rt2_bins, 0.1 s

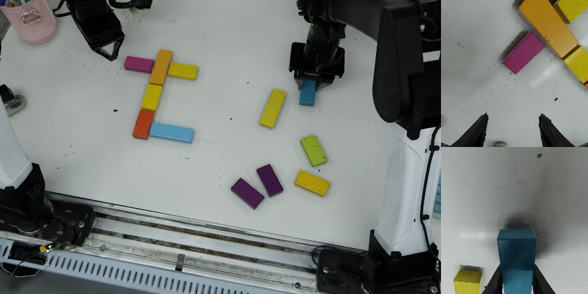R 374 -155 22, -2 -1 -100, 2 -100 1, 29. L 347 262 90, -1 1 -100, -73 -68 0, 54. Camera -131 -61 720, 43 8 -90, 18 -98 0

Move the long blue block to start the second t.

0 128 128 128 128 128 128 206 128 128 128 128 128 128 104
